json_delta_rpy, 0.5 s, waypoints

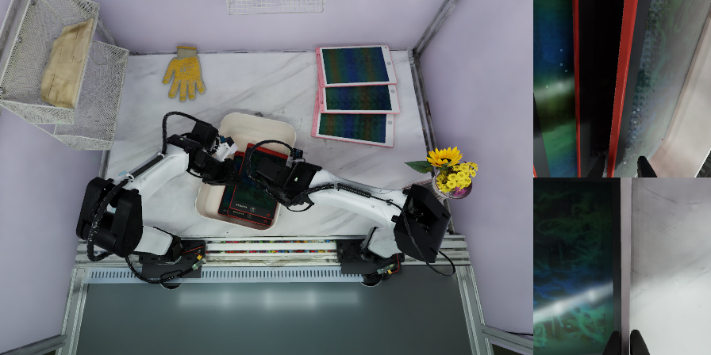R 176 -39 82, 23 9 -97, -24 -96 -14, 5. L 207 107 69, -17 -59 -79, -9 -79 61, 20. Camera -45 4 911, 30 1 -95, -1 -100 -1

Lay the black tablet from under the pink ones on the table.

{"right": {"position": {"x": 1.0, "y": 1.1, "z": -15.1}, "rotation": {"roll": -0.6, "pitch": 0.3, "yaw": -0.1}, "grip": 0.01}, "left": {"position": {"x": -8.9, "y": -34.9, "z": 30.4}, "rotation": {"roll": -12.8, "pitch": 0.1, "yaw": -3.0}}}
